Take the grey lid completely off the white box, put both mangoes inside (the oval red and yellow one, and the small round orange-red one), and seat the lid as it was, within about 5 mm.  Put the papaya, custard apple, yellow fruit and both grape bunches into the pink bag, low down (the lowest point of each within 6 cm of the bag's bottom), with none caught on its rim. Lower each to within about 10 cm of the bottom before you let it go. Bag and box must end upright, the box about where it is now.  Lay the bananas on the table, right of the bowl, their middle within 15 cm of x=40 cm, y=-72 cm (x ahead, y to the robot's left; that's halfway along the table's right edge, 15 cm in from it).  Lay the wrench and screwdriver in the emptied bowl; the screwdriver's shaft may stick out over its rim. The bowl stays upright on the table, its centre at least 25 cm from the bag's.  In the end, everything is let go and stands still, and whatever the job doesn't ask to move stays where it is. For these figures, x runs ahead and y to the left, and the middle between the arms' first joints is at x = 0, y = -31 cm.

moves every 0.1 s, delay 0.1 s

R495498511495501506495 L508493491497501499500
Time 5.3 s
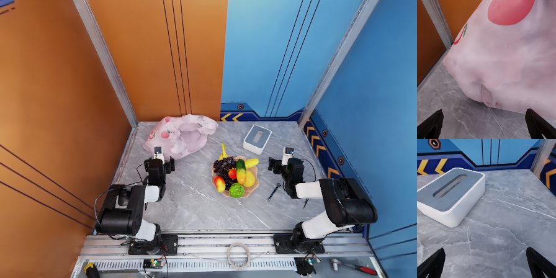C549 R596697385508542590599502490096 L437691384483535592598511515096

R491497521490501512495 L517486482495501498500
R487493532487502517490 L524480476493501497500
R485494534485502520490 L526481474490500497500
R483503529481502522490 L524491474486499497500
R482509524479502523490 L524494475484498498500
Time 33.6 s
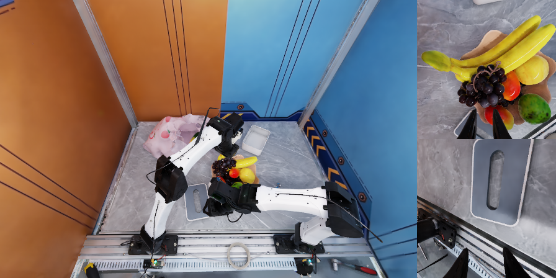C549 R499691316448585511584548523041 L522671373519596522576500435019

L501501500
L501501500500500500505
hold
L500502501500500500505
L500501501500500500505
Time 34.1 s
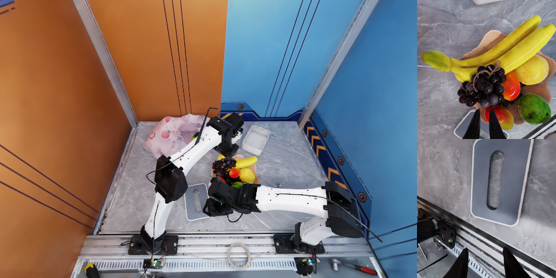C549 R499691316448585511584548523041 L522671373519596522576500435012

hold
L500501500500500500505
hold
L500501500500500500505
L500501500500500500505
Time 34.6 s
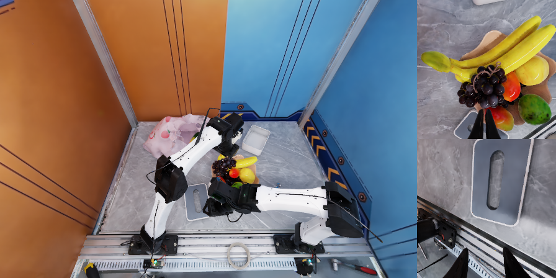C549 R499691316448585511584548523041 L522671374519596522576500435005

hold
L500500499500500500505
hold
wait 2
L500499500500500500540
L500499500500500500540
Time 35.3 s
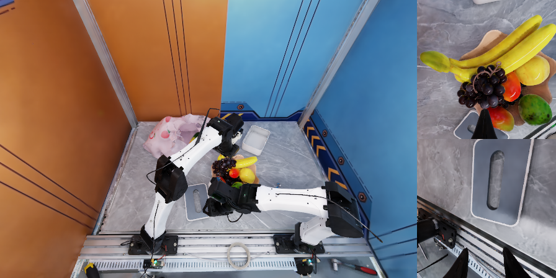C549 R499691316448585511584548523041 L522672374519596522576500435008

L500499500500500500540
L500499500500500500540
L500499500500500500540
L500499500500500500526
L500498500500500500511
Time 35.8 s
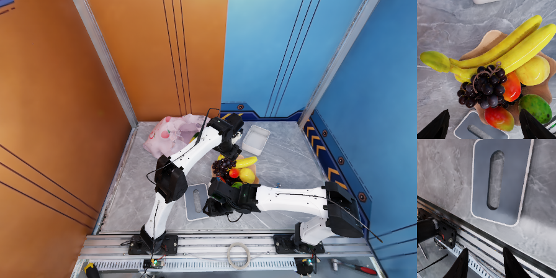C549 R499691316448585511584548523041 L522672374519596522576500435085

hold
hold
hold
hold
L501512502500504500500
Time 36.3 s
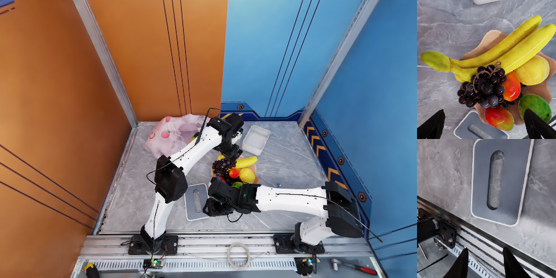C549 R499691316448585511584548523041 L522672373519596522576500435092

L502525504500509500500
L502535505500510500500
L502534506501510499500
L503527509503507497500
L503522509504505496500
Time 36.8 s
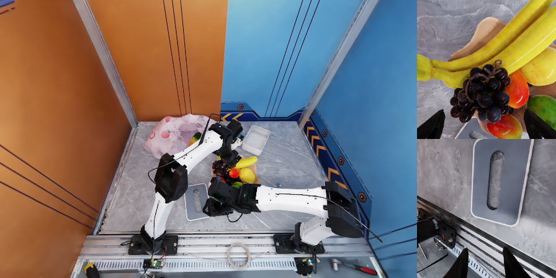C549 R499691316448585511584548523041 L522683373518597517570499428092

L503520508504503496500
L502519507504502496500
L502510507504501496500
L500503506504500497500
L500501505503500499495
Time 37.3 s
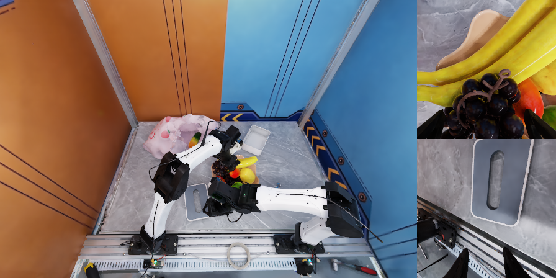C549 R499691316448585511584548523041 L523691374521596517567498426092

L498501503502500500495
L497502502502500500490
L497502502502500500490
L497500502502500500490
L498498501501500500490
